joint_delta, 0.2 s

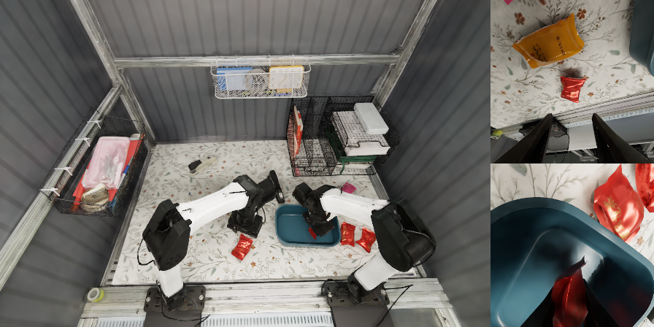R joints 28 93 52 -55 14 91, 221 -226 43, 1 -26 -97, -88 -46 12, 24. L joints -51 104 83 -77 2 -27, 185 64 115, -13 7 -99, -40 -92 -1, 56. Camera -114 52 879, 63 0 -78, -2 -100 -2

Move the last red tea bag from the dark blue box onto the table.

R500449610341503511476 L500500500500500500501
